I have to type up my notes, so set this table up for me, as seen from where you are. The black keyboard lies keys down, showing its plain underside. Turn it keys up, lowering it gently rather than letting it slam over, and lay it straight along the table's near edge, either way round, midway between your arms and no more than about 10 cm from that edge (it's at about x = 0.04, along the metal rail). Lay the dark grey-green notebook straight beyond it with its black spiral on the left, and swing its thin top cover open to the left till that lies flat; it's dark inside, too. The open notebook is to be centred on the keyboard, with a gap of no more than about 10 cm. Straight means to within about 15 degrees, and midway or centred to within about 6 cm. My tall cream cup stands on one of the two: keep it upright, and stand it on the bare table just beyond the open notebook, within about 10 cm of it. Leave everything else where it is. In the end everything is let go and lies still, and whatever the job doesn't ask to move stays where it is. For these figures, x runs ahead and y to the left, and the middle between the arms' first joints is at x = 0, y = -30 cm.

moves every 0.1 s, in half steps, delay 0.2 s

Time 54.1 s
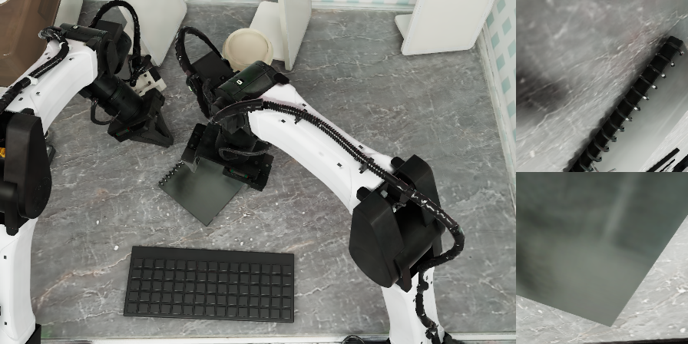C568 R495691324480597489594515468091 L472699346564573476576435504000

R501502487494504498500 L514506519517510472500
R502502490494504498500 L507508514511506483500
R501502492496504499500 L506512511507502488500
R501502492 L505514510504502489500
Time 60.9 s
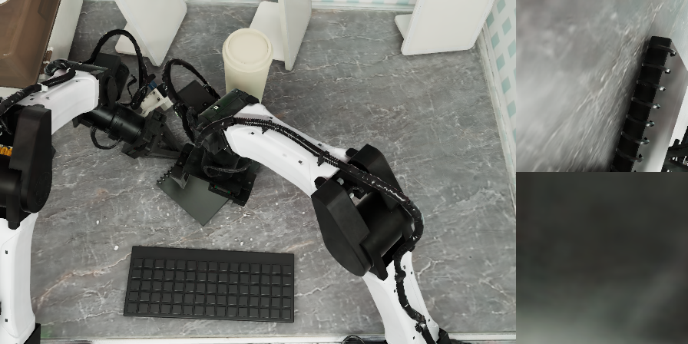C568 R490709323481597485593513465091 L477708344581555478554417489000

R498500506 L510494491504504506500
R498500506 L510496491504504506500
R498500506 L510496491504504506500
R498500506 L510494491504506506500
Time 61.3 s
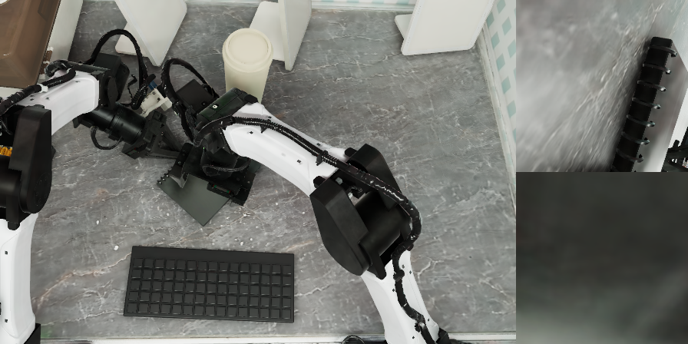C568 R489709323481597484593513465091 L477708344581555479554417489000

R500500504 L510496491504506506500
R500500504 L510494491504506506500
R500500504 L510494491504506506500
R500500504 L510496491504506506500
R500500504 L510494491504506506500
L510494491504506506500
L510494491504506506500
R498496506 L511494489504506506500
R497492507 L513494490504506506500
R494484509 L513496490504506506500
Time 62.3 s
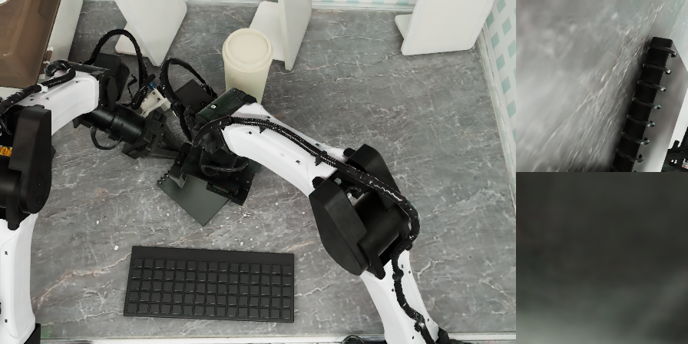C568 R489709324481597485593513466092 L477708344581555479554417489000

R494478509 L513496490504506506500
R494468509 L511494489504506506500
R492458510 L510494491504506506500
R491448512504500506500 L507494492504506506500
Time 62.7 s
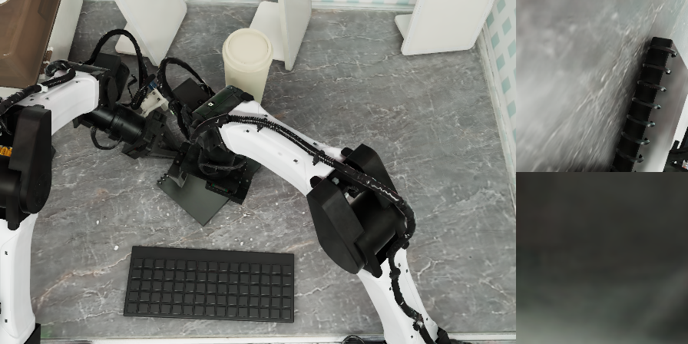C568 R489709324483597484593510466092 L477708344581555479554417489000

R489442511503500508500 L506496496504506506500
R487440510503500510500 L503494497504506506500
R487448510503500510500 L503494497504506506500
R489452511506502513491 L501494498505504504500
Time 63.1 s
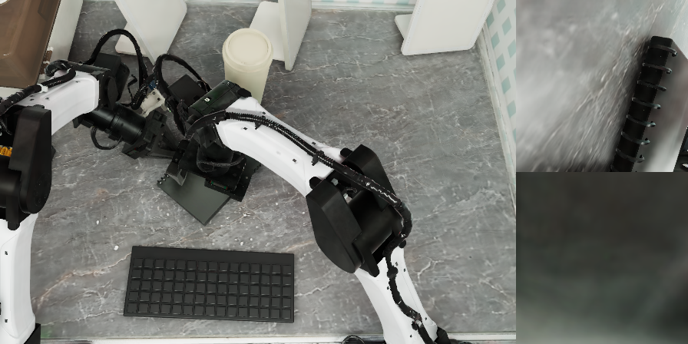C568 R489706324486598484594508466092 L477708344580556479555417489000

R491456512510504513491 L500494500506504502500
R488452515513506516495 L497494501506504502500
R484446518516508519500 L494494504506504502500
R484440519516506519500 L494494504503504503500
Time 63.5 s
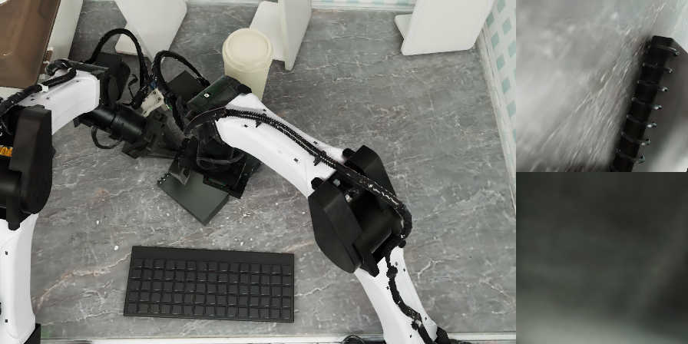C568 R490705324488598484594506466084 L477708344580556479555417489000

R484434519516504519500 L497494503
R483434517513502520500 L497494503
R483436515512502520500 L497494503506502502500
R481436514512502520500 L497494503506502502500
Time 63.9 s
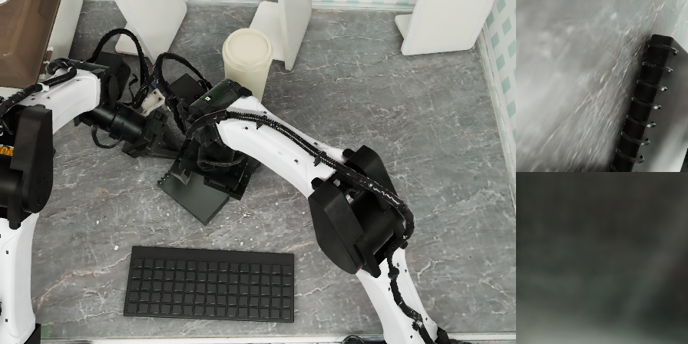C568 R490706324488598486593506464083 L477708344580556478555417489000

R481436514512502520500 L497494503
R481440514510502519500 L497496503
R485454511509502516500 L497496503
R486476507505500510500 L497496503
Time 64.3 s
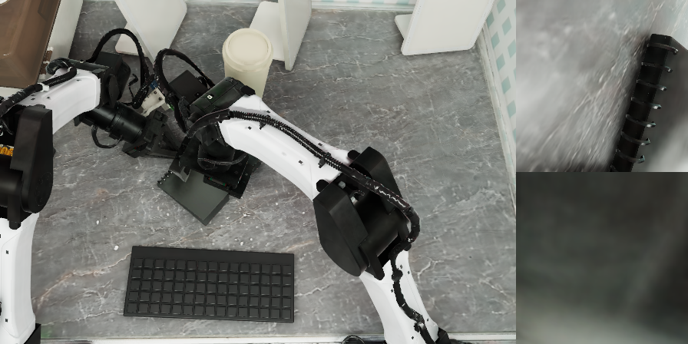C568 R490702325486598488593509464083 L477708344579557478555418488000

R490496505502500507500 L497496503
R495508502 L497496503
R496510500 L497496503
R496508500 L497496503
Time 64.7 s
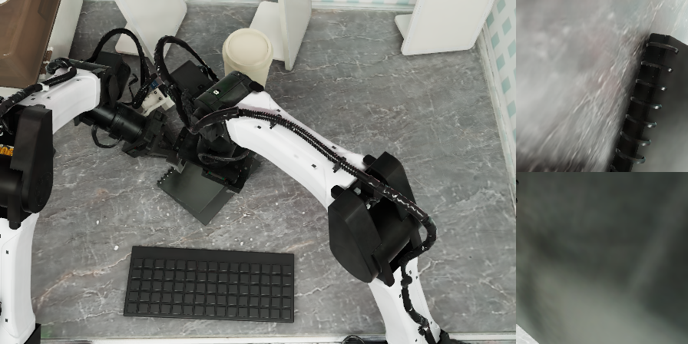C568 R488697326481598492592515464083 L477708344579557478555418487000

R496508500 L497496503
R495506502 L497496501
R497506501 L499496502
R499506502 L500496500
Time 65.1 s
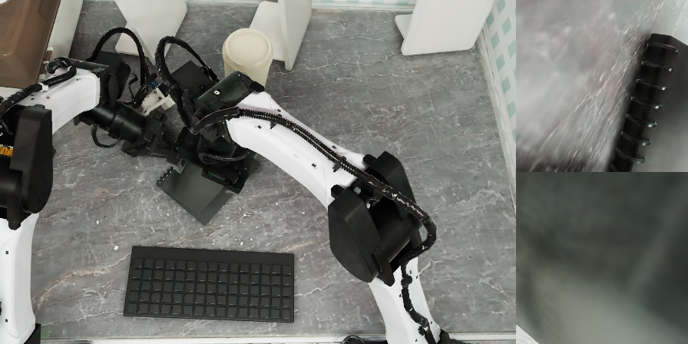C568 R488697326480598492592516464083 L477708344579558478556418486000

R499506502 L502496501
R499504502 L502496501
R499504502 L502496501
R499504502 L502496501
R501504503 L502496501
R499504502 L502496501
L502496501
R502504501 L503496499
L503496499
R503492508506506500489 L499496504
R504478512512512503489 L493498508
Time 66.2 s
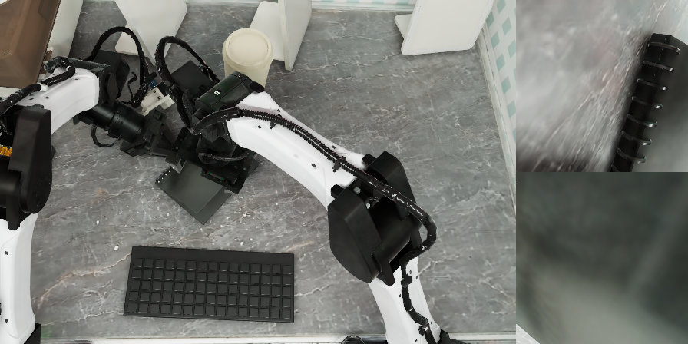C568 R488697326479597492592517464083 L476708344578559478557419486000

R506466517517520505480 L489498511
R506446524523524507485 L489498513
R507428526527530508478 L489498513498502495500
R509420527528534507485 L492498510496504494500
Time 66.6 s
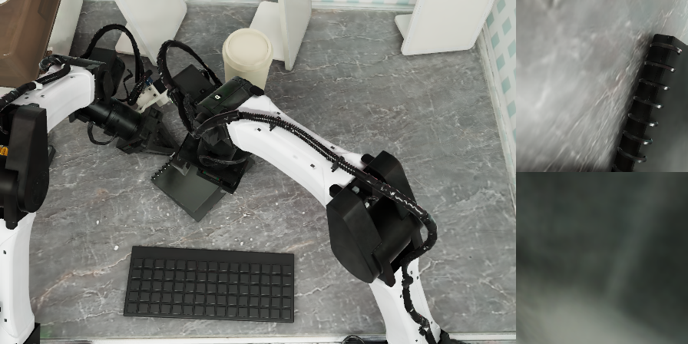C568 R488699327479598494590517460063 L474708346577561480559421485000

R510426523526538506476 L481484488505496504500
R510436517523540502483 L469468469516490515500
R508448512520538499484 L456456455525484525500
R507456505514536497493 L454442465533480530500
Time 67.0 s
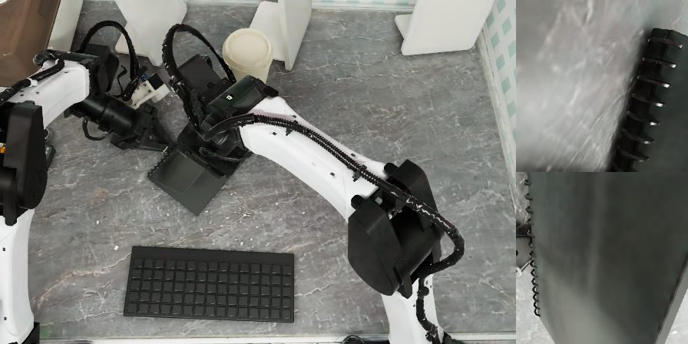C568 R486691333472595512582530451033 L471708346575563481561422485000

R517468496507526494500 L473446502534484518500
R519472495507520492500 L478448513535484514500
R519472497507516492500 L478458513532486512500
R517474496509512493500 L477460498527486513500
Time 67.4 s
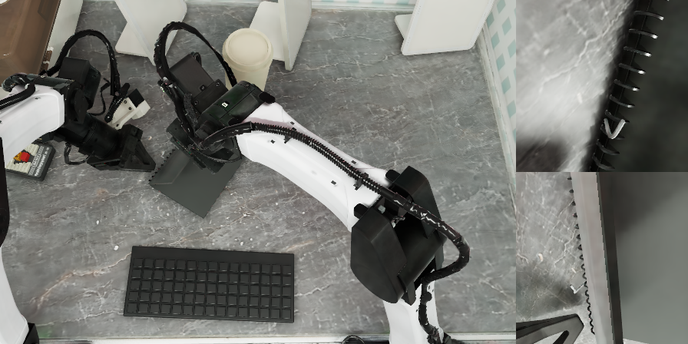C568 R482687337470592524573539444022 L464703335565576492574435483000

R521476491506510491500 L486456507525490508500
R529482488514514486517 L496462520521494502500
R537486482521520478517 L504472523515496495500
R547494473525522475510 L508480518511498494500
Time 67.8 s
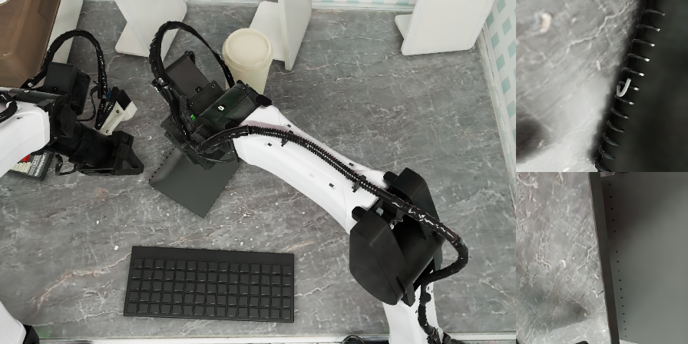C568 R479686339469590531570544444026 L459700332557582502581444482000

R551492473527522476500 L511478515510500491500
R556488479526522478500 L513476516510500491500
R553480491520520482500 L513474516510500491500
R550480492517520483500 L513476516508500490500
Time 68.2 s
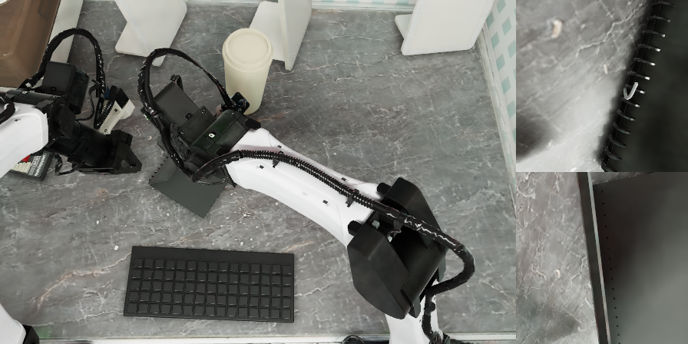C568 R480689337476587543570546445039 L458700333555583504582446482000

R552482488517518483500 L513478511507500492500
R555488481518518481500 L510484508505502493500
R554488478519518479500 L507488505
R550484483514516482480 L505492504
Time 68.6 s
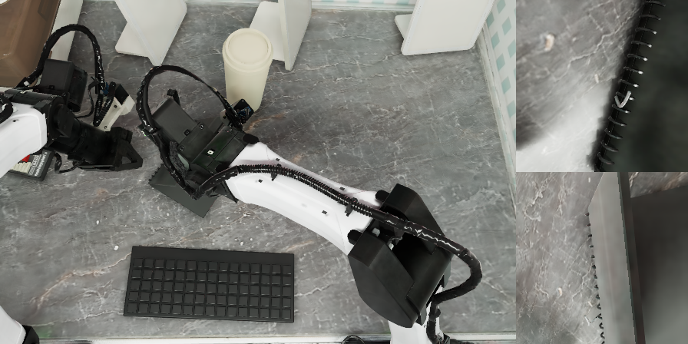C568 R481690337481583553568550446039 L459698334557582506581445481000

R546480488510514487480 L503494503
R545476490505510487489 L500496504
R546478488503510488500
R544478487501508487500
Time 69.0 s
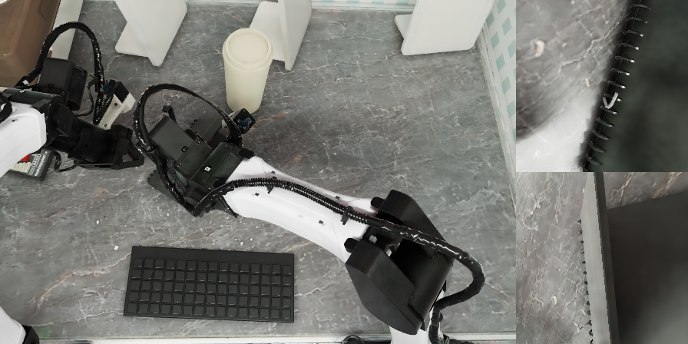C568 R482691336485580559567552447020 L460697335559581507580443480000

R544480485499508487500
R541484484499506487480
R534498483495504485480
R527512485493502486494
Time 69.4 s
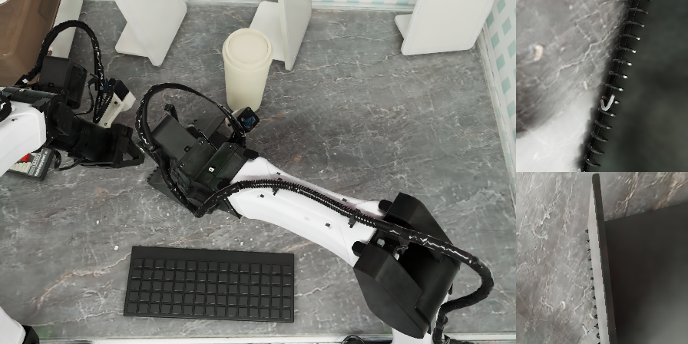C568 R484687337486578561565554447013 L460696335559581507580443480000

R521526485491500486500
R513520490493500491500
R511520489492498493500
R507518492494498493498
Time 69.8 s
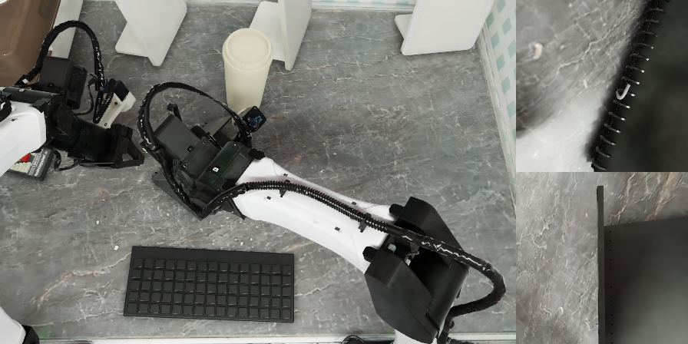C568 R486685336489578562566552446002 L460696335559581507580443480000

R506516491493498495498
R506516491493498495498
R505516493493500495498
R505516493493500495498
R505516493495500496498
R505516493495498496498
R505514493495498496498
R505514493495498496498
R505514493495498496498
R505514493495500496498
R503514493495500496498
R503514493495498496498
R505514493495498496498
R504512495
R504512495
R504512495
R504512495
R504512495
R502510494
R502510494
R502510494
R502510494
R502510494
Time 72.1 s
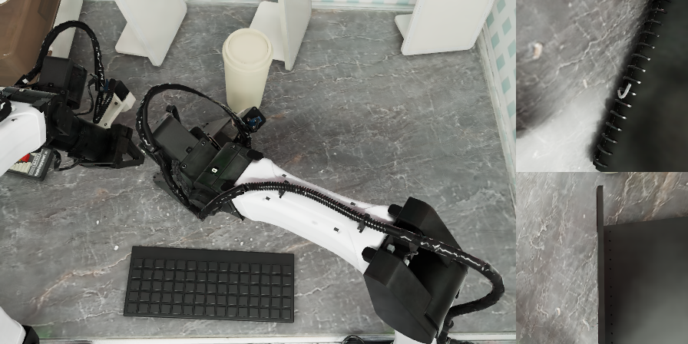C568 R487685336490578562567552446002 L460696335559581507580444480000

R502506494 L466478476513492516523
R502500494 L433454452527486530523
R502496494 L405432430540480541539
R502492494 L393416432547476549524
R510486495493488495498 L385424437547470551536
R517480496492478493498 L381440431540466552524
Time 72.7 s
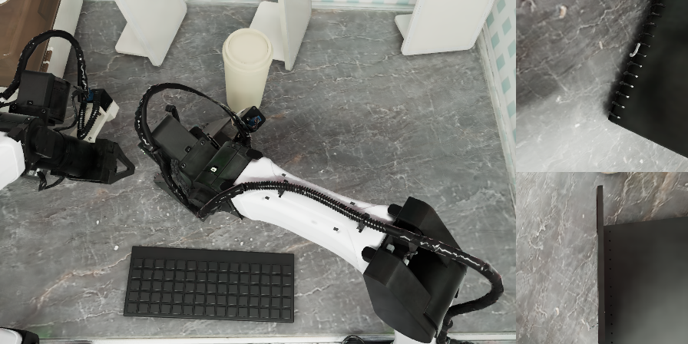C568 R487685336491578562567551446002 L452689327548585521587457477039

R524478499488464487498 L377448426535462553535
R529478497487456484498 L375446425535460553523
R533478494487450480498 L409470447521470539513
R532480491487450478498 L441494470508480524500
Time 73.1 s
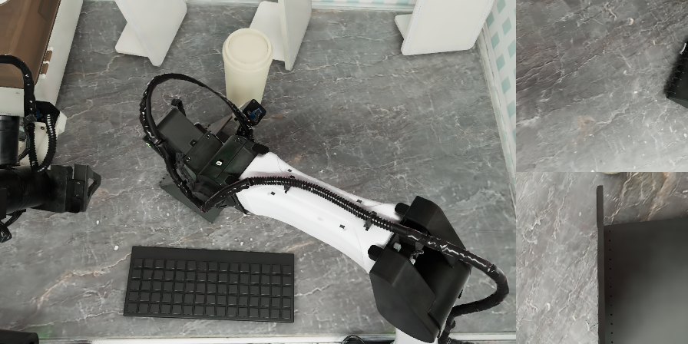C568 R489685336489581558575545451002 L437675316522584549597484483085

R530480488488448476498 L470516488497488514500
R529480486489448474498 L481522495494494509500
R531482482491448473498 L487514495498496506500
R533482476492446471498 L491508496
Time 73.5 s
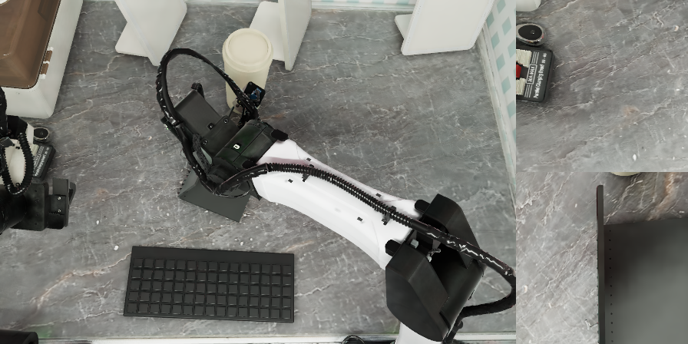C568 R493683336486585550588534467002 L429671312508582556600496491091

R534484473495446470498 L494506498
R537486472497444469498 L496500500
R530486479499458476498 L497498503
R524488488502472484498 L499496504
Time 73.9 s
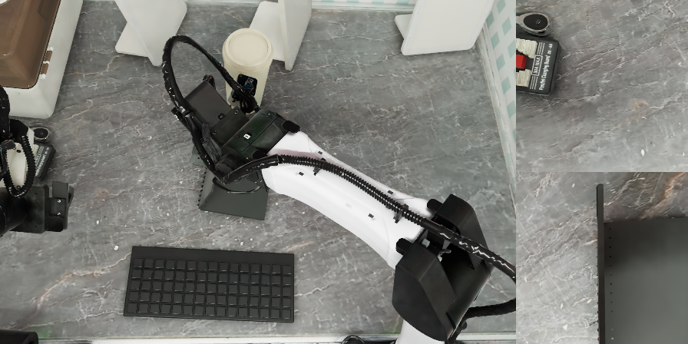C568 R496682334485589543597522487002 L428673311506583555600498492091

R519488495504486491498 L500498504
R516488498505492493498 L503498503
R515490500504494495498 L503498503
R515490500504496495498
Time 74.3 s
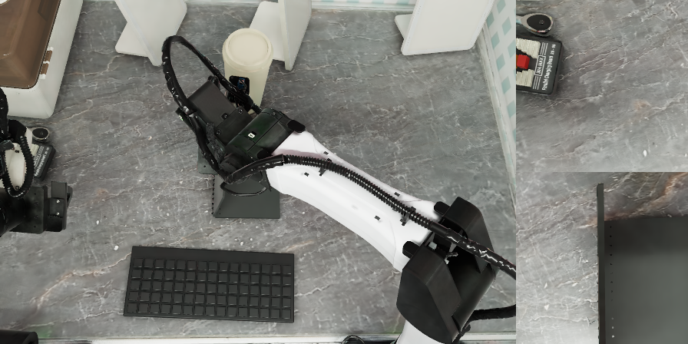C568 R497682331486591539599516500002 L428673311505583555600499493091

R513490501504498495498
R512490503
R509490504
R507490503
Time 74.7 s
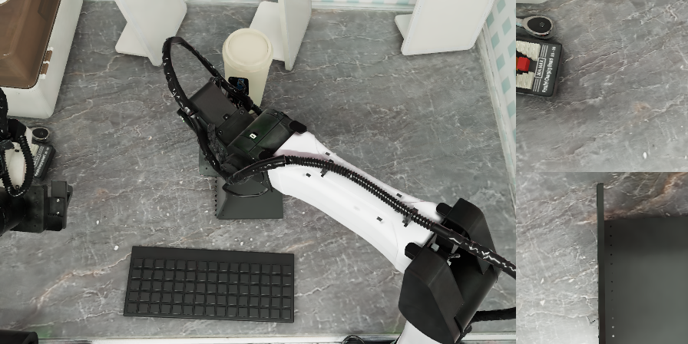C568 R498682331486591539599514502002 L428673311505583556600499493091

R507490503
R507490505
R507490505
R504490506
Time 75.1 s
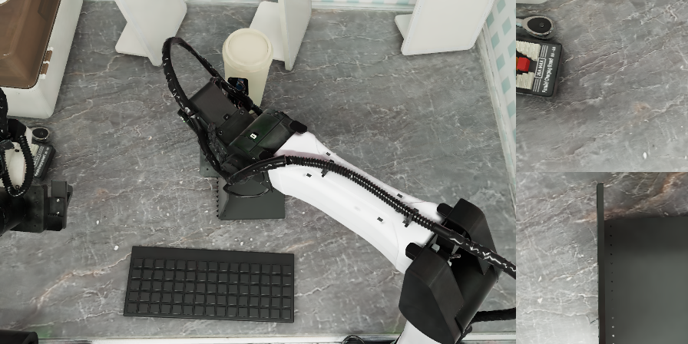C568 R498682331487591538599513503002 L428673311505583556600499493091

R504490506506504502498
R501492509505504504498
R498492510505502504498
R493492512505502504498
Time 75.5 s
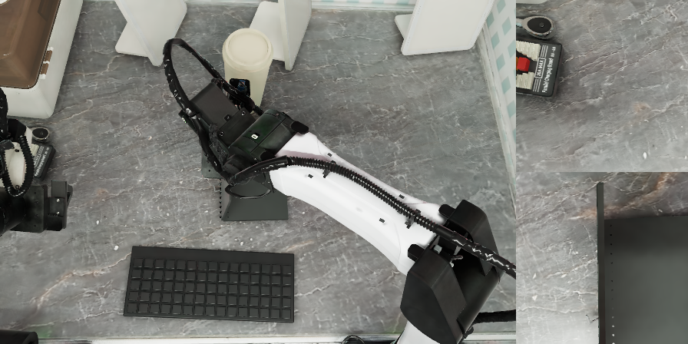C568 R500682330488592538599512503002 L428673311505583556600499493091

R493498512505502504498
R493506512505502504498
R493508512505502504524
R493508512505502504524
R458506514507500492519
R407482530519498490500
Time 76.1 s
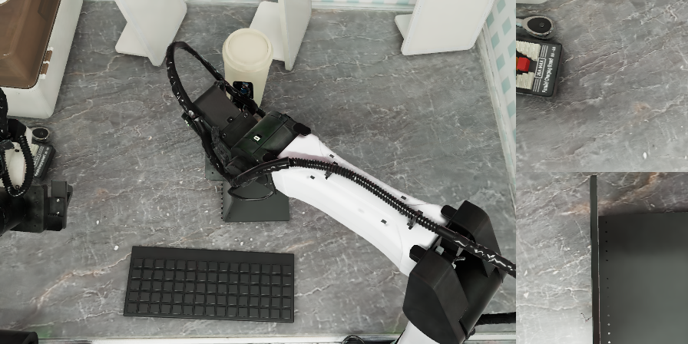C568 R501683329489592537599511502008 L428673311505583556600499493091

R392468539523498496500
R382472533526498506500
R389480531525502514500
R407480534523504518500
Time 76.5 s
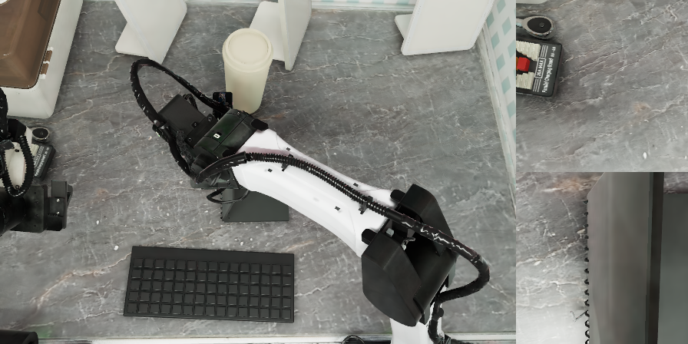C568 R497689327504595532600494504027 L428673311505583556600499493091

R406492536524504520500
R400498531524502522500
R397506532525500525516
R399514533526500527516
